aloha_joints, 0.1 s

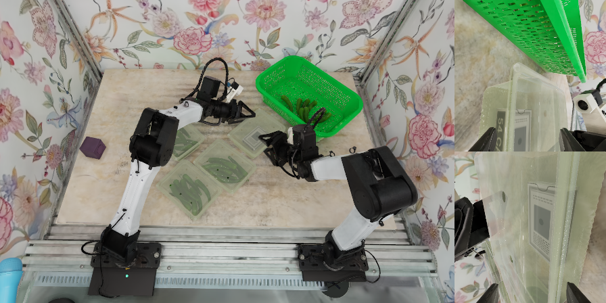R joints 17 97 34 30 -24 76, 366 -118 68, 61 61 -52, -37 -36 -86, 58. L joints -24 146 109 -5 57 -33, 484 -67 69, 2 -93 -37, -34 -36 87, 54. Camera -148 13 885, 51 0 -86, 1 -100 1
[-0.423, 2.550, 1.909, -0.088, 1.003, -0.578, 0.57, 0.302, 1.696, 0.588, 0.517, -0.413, 1.322, 0.62]

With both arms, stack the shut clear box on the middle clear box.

[-0.423, 2.554, 1.909, -0.094, 0.990, -0.581, 0.26, 0.308, 1.721, 0.589, 0.540, -0.416, 1.321, 0.26]
